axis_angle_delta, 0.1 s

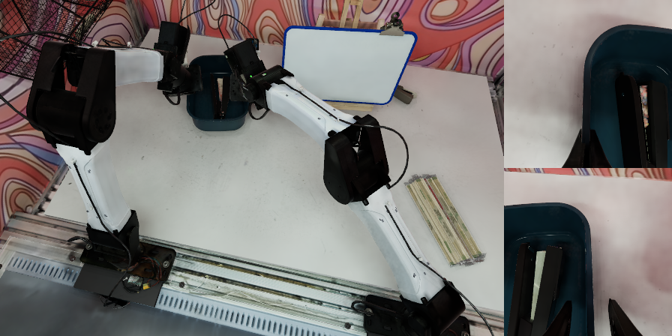R 489 152 67, 66 27 -70, 26 -96 -12, 38. L 466 309 61, 56 5 -82, 28 -95 13, 5. Camera -126 -4 716, 49 12 -86, 22 -98 0

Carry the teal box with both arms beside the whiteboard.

right position: -1.0 0.1 0.5; rotation: 0.45 0.80 0.40 2.5; gripper: 3.8
left position: -0.4 -0.3 -1.1; rotation: -0.82 0.58 -0.01 1.9; gripper: 0.0
